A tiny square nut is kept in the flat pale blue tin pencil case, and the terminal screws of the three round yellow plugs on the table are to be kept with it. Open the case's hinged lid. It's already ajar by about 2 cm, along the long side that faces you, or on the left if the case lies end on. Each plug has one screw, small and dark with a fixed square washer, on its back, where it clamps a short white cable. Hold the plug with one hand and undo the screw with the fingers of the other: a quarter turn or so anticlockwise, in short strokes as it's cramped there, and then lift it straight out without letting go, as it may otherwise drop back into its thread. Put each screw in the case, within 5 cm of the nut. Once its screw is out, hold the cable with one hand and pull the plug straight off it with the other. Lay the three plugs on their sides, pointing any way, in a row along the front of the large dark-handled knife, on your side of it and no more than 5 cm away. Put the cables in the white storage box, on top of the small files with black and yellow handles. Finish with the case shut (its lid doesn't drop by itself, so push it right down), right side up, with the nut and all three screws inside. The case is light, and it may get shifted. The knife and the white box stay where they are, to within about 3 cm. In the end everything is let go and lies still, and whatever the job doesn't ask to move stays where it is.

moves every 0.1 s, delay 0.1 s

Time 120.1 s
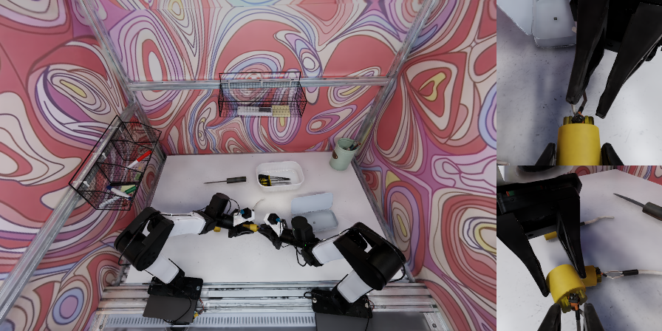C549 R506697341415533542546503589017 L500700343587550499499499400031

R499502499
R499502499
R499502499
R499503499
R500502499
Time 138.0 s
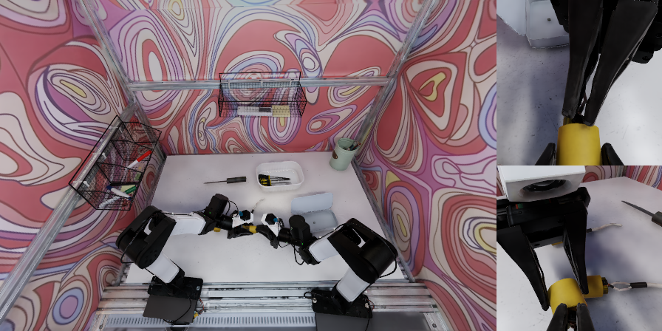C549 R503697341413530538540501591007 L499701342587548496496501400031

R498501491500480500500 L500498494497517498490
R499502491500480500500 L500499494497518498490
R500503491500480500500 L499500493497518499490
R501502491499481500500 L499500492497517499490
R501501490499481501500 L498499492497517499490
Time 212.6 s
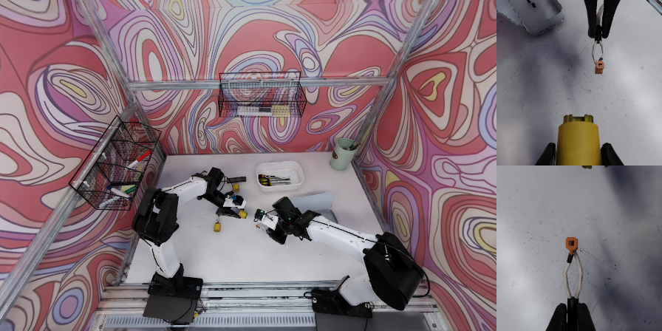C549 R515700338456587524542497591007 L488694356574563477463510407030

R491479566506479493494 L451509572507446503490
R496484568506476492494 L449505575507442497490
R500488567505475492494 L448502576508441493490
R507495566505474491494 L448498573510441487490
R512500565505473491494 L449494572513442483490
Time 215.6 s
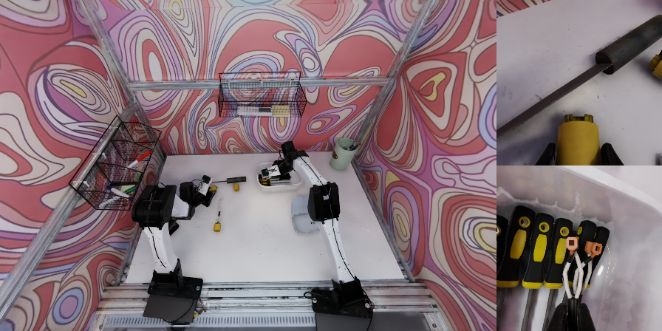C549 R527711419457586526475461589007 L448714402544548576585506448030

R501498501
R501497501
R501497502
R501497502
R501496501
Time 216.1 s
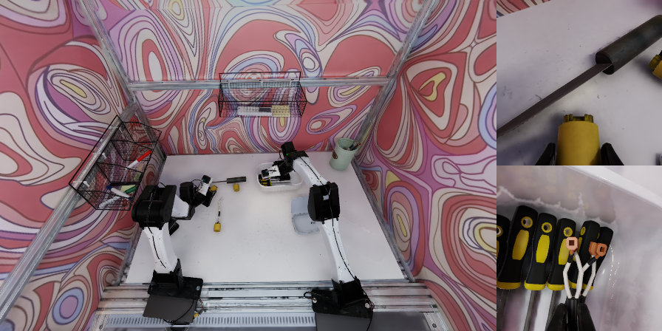C549 R527711418457586526475461589007 L448714402544548576585506448030

R501497501
R501497501500500500514 L501501499499500500526
R501497501500500500513 L501501499499500500526
R501496499499500500511 L500502498499500500523
R501496497 L501501498
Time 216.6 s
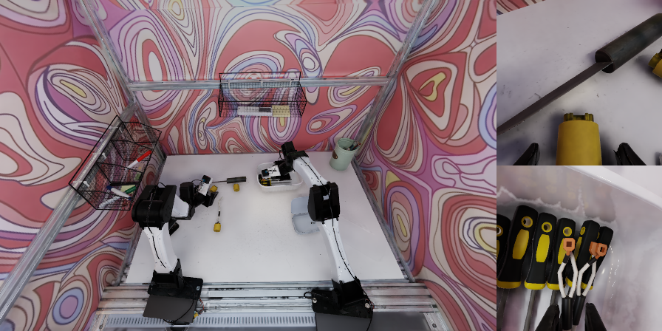C549 R527711418457586526475461589019 L448714402544548576585505448055

R502489495498500499500 L499498494498500500500
R501480493 L498494492497501500500
R501462492500501501500 L493486484495498500500
R500450493502501503500 L489476478494497500500
R498445488504503508500 L487469466489489502500
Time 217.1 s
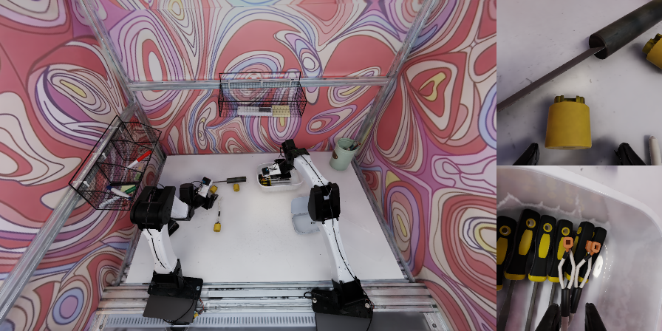C549 R527707418457587525475462589019 L448716399544553573585502447055

R495437487507505512500 L485468460484481503500
R494441479506509518500 L496471446481474504500
R492448478507513523500 L507476436479469504500
R492460469504516527500 L511485427484466504500
R492466465503518529500 L505489427491462505500
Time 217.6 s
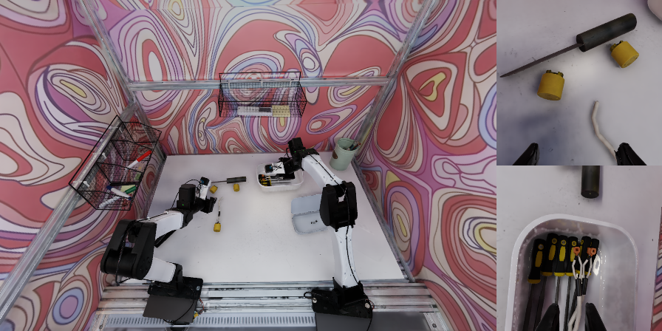C549 R528692405448580529488460591019 L451699380530563571593498463055

R493465461503521532500 L495497430503461503500
R494461458504523535500 L488499437514461501500
R496461452504526537500 L481504447523465498500
R498461451504528539500 L479503459530469496500
R500464448503529540500 L483507473523479496500
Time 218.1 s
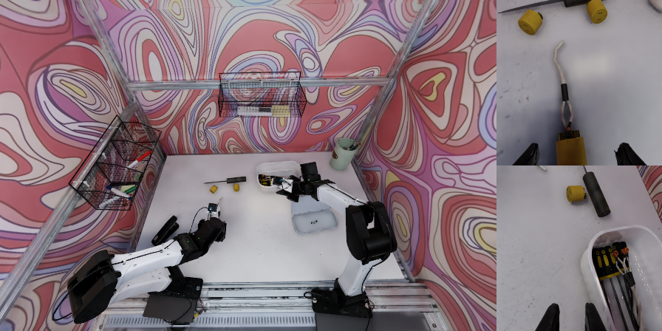C549 R529689380434563542527468591019 L460702349510561579599502486055

R500466447504530542500 L492508482516488495500
R499473448503528539500 L495498496511490493500
R499479449502526535500 L497492502509492493500
R498484463501518526500 L497487506508493494500
R497489472500511519500 L497489505507495496500
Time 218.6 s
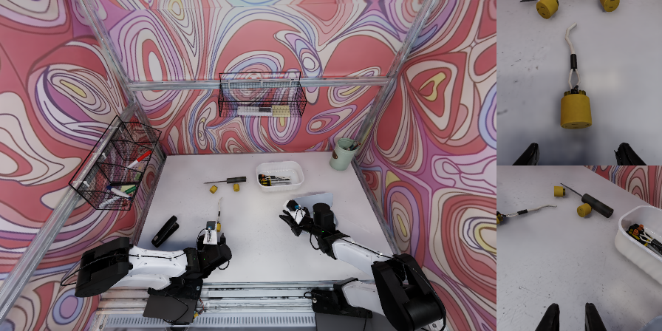C549 R530689353431540560561489579019 L459708341504552585600504493055

R498488490501507512500 L497490504506496497500
R499490499502505508500 L496491504505496498500
R499488504503505505500 L497492503504497499500
R499490504503504504500 L498494502503498499500
R499492503503503503500 L499496501
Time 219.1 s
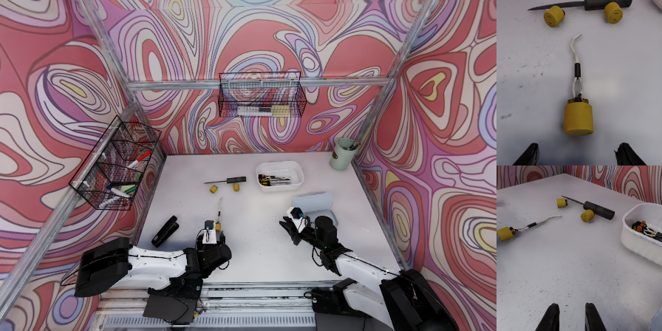C549 R529688345430533564568500574019 L458706342502548588600501497055

R500492503503503503500
R500493502503502502500
R500495501
R500497501
hold
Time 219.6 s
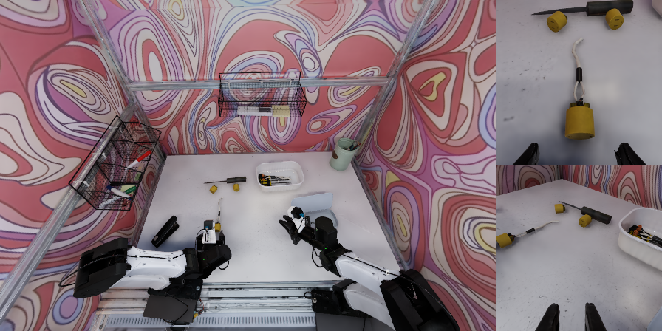C549 R529687346431530566569500572019 L458705342502546589600500498055

hold
hold
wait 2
L505501503500501497500
L511501506501502495500
L513505510501502493500
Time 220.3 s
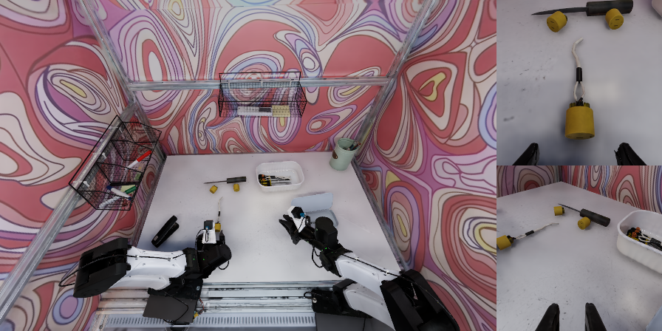C549 R529686346431529567569499572019 L458704342502546589600499498055

L513510513501503494500
L510514515501502496500
L509514516501503496500
L508513515501503497500
L505511513501502498500
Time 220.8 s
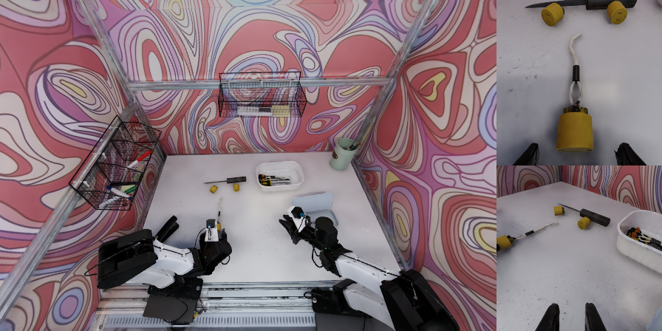C549 R529686346431529567569499572019 L459711347501546589600500499055

L505508509500502499500
L502506506500502500500
L502503503
L501503502
L501502501
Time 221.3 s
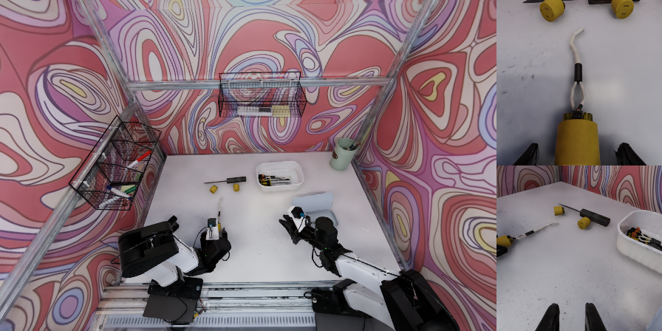C549 R529686346431529567569499572019 L458714349501546589600501499055

L501503501
L501503500
L500503500
L500502500
hold
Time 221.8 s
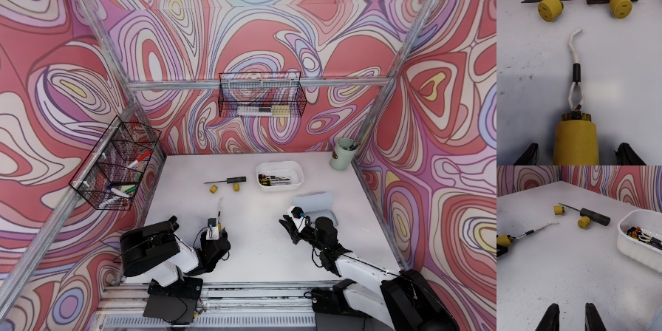C549 R529686346431529567569499572019 L459714349501546589600501498055

hold
hold
L500501500500500500460
L499501500500500500460
L499500500500499500463
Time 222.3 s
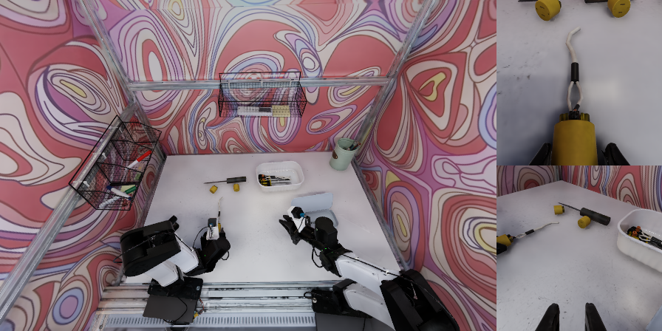C549 R529687346431529567569500572019 L459714349502547588600500497034

L499500500500499500470
L499500500500499500470
L499500500500499500470
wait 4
R491499494501493501500 L499500498498501503490
R481497488501486501500 L498500496496503505490
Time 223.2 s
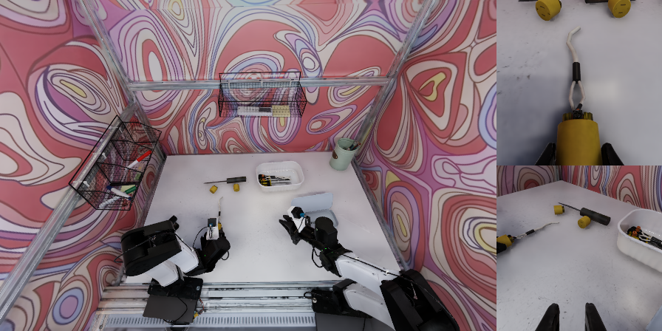C549 R529687346431529567569500572019 L459714349502547588600500497031

R467496481501477501500 L508493494495511504490
R456491478503471502500 L521486493495520502490
R458488483504473502500 L536477492498533500490
R464486489505478502500 L544474490500542500490
R478485496506487503500 L547477487502550502490
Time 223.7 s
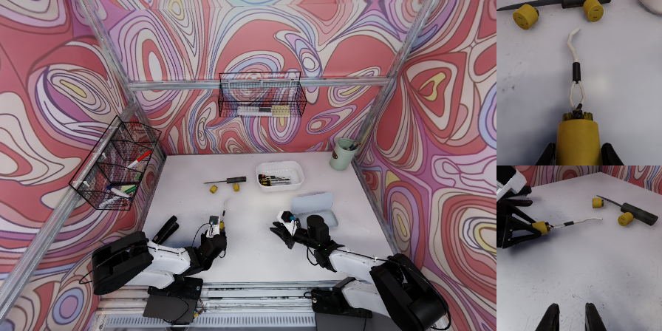C549 R517690339418533546550503587019 L464708348518549585598499481031

R487486500505493503500 L550480485504555503490
R493487503505496503500 L551485481505558503490
R494486503505497503500 L553485478506561501490
R494485504505498503500 L556481476506563498490
R494483505506498503500 L558476477507564495490
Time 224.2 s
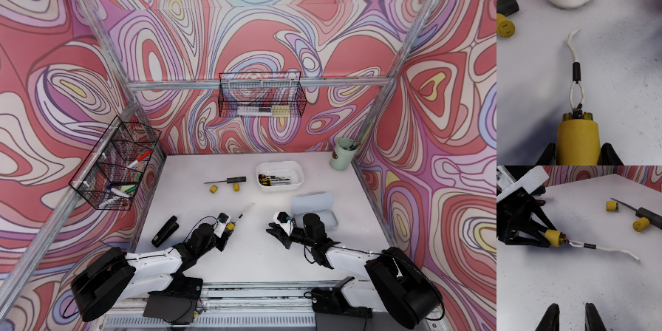C549 R514690338415533541544503590019 L475706345557553563574501433031

R492484508507499504500 L558472477507564491490
R489485510508500504500 L554474475506563489490
R484491511507500504500 L546479480506555491490
R481495513507500504500 L539483486507548492490
R482497513506500504500 L529485495508534493490
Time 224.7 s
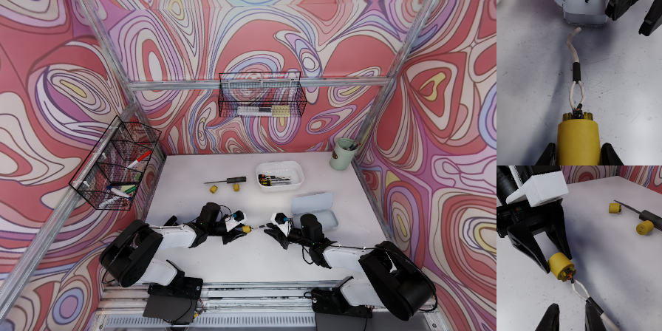C549 R511692338414532540542501591019 L493703342584553515519497402031

R484497512505501504500 L521489501508523495490
R488492510504501504500 L512490499507514495490
R490490508504500504500 L508490498505510495490
R493488508504500504500 L507490497504508494490
R495488507503500503500 L507489498503507494490
